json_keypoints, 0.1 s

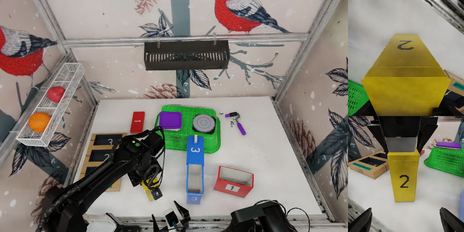R 72 102 99, 85 50 -16, 51 -86 -1, 90. L 193 180 136, 7 4 -100, -51 86 0, 70. Camera -109 48 894, 63 2 -78, 0 -100 -3
{"right": {"points": [-29.8, 41.7, 118.4, 44.6, 149.0, 99.6, 100.0, 54.4, 98.5]}, "left": {"points": [184.6, 174.3, 255.7, 170.3, 218.5, 136.2, 216.3, 140.7, 136.0]}}

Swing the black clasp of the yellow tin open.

{"right": {"points": [-29.8, 41.6, 118.4, 44.3, 149.3, 99.6, 100.2, 54.1, 98.4]}, "left": {"points": [186.4, 171.0, 255.7, 183.0, 197.3, 136.1, 207.6, 154.6, 136.2]}}
